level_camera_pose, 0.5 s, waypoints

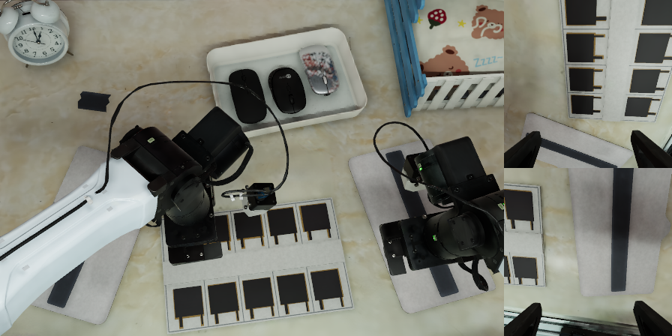R 247 745 196, -3 99 15, 98 0 21, 86. L -73 746 233, 7 99 8, 13 7 -99, 86. Camera 868, 1 92 39, 100 -1 0
R562686299497599515598500521086 L482687308507599508513507401086

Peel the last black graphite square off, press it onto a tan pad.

done
